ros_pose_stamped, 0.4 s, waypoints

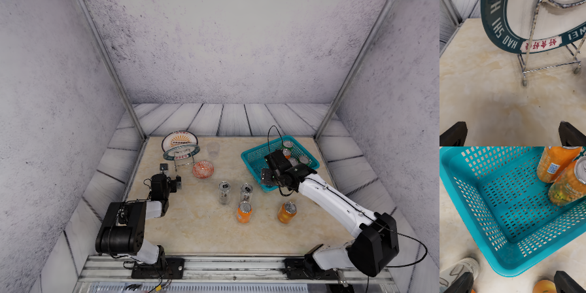R 322 -181 184, 54 -5 -84, -11 -99 -2, 76. L 384 325 81, 87 9 -48, 8 -100 -6, 88. Camera -125 53 898, 66 1 -75, 0 -100 -1
right_pose: {position: {x: 0.3224, y: -0.1809, z: 0.1837}, orientation: {x: 0.958, y: -0.056, z: 0.282, w: 0.009}}
right_gripper: {position: 0.0756}
left_pose: {position: {x: 0.3844, y: 0.3253, z: 0.0813}, orientation: {x: -0.861, y: -0.018, z: -0.507, w: 0.044}}
left_gripper: {position: 0.0882}

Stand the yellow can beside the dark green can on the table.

right_pose: {position: {x: 0.4376, y: -0.3036, z: 0.1777}, orientation: {x: 0.941, y: -0.247, z: 0.225, w: 0.053}}
right_gripper: {position: 0.0752}
left_pose: {position: {x: 0.3844, y: 0.3253, z: 0.0813}, orientation: {x: -0.860, y: -0.018, z: -0.507, w: 0.045}}
